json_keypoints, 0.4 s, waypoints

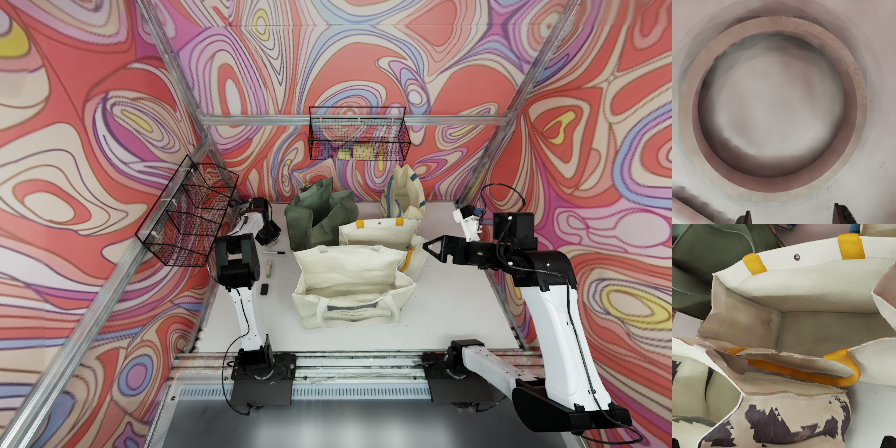R 234 -209 349, 57 54 -62, 24 -83 -50, 92. L 486 355 47, 28 1 -96, 66 -72 19, 34. Camera -124 67 893, 63 1 -77, 0 -100 -1
{"right": {"points": [165.8, -273.9, 423.1, 220.3, -162.4, 376.7, 247.6, -255.8, 320.4]}, "left": {"points": [452.5, 354.2, 162.6, 504.2, 335.8, 52.5, 468.1, 375.1, 42.4]}}

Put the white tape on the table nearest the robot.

{"right": {"points": [165.7, -273.8, 423.1, 220.2, -162.3, 376.7, 247.5, -255.7, 320.4]}, "left": {"points": [488.0, 337.9, 165.2, 531.6, 316.8, 52.1, 522.3, 370.6, 51.6]}}
